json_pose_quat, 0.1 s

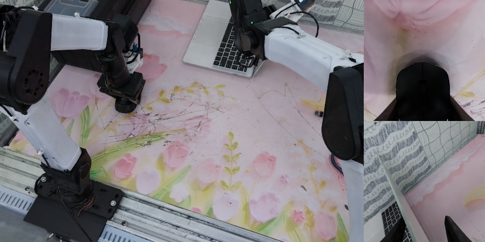R 519 -51 161, 83 -40 -39, -54 -76 -37, 54. L 278 305 20, 7 -2 -100, 0 -100 2, 57. Camera -135 -19 699, 49 20 -85, 33 -94 -3
{"right": {"position": [0.519, -0.051, 0.161], "rotation": [0.012, 0.758, -0.348, 0.552], "gripper": 0.054}, "left": {"position": [0.278, 0.305, 0.020], "rotation": [0.009, 0.999, 0.002, 0.033], "gripper": 0.057}}

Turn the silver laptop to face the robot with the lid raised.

{"right": {"position": [0.544, -0.073, 0.163], "rotation": [-0.014, 0.777, -0.310, 0.548], "gripper": 0.055}, "left": {"gripper": 0.044}}
